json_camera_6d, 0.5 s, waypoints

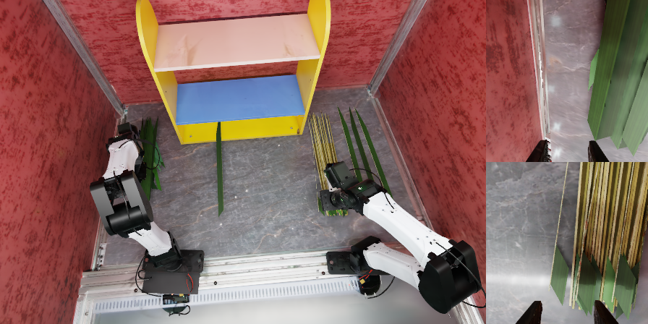R 295 131 943, -3 19 98, 99 -11 5, 37. L -410 68 974, -43 52 74, 89 12 43, 30. Camera 968, -2 -48 -88
{"right": {"position": [0.295, 0.131, 0.943], "rotation": [-0.116, -0.975, 0.190, 0.993, -0.109, 0.048], "gripper": 0.037}, "left": {"position": [-0.410, 0.068, 0.974], "rotation": [-0.135, -0.847, 0.514, 0.893, 0.122, 0.434], "gripper": 0.030}}

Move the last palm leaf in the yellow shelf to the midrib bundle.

{"right": {"position": [0.238, 0.133, 0.941], "rotation": [-0.047, -0.979, 0.201, 0.999, -0.049, -0.005], "gripper": 0.038}, "left": {"position": [-0.410, 0.065, 0.968], "rotation": [-0.133, -0.855, 0.501, 0.891, 0.118, 0.438], "gripper": 0.030}}
